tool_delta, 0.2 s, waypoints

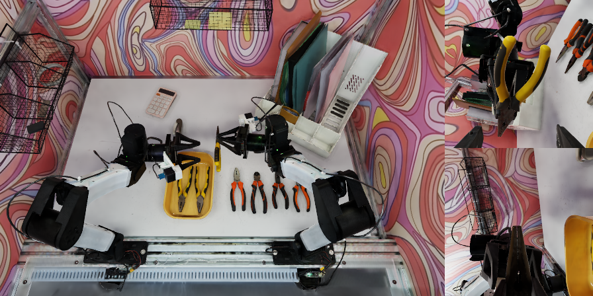R -8 738 427, -97 14 21, 10 98 -17, 20. L -84 736 378, 100 7 5, -4 92 -38, 61. Camera 933, 0 88 47, 100 0 0

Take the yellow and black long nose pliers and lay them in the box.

R477477518513487488480 L533489490505515537499
